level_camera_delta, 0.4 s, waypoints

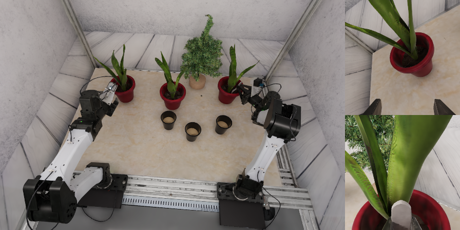R 372 726 657, -55 0 83, 83 3 55, 18. L -282 654 523, 3 42 91, 86 46 -24, 54. Camera 881, 1 84 55, 100 -1 0

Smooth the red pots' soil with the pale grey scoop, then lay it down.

R509500510501500499486 L500500500500500500499
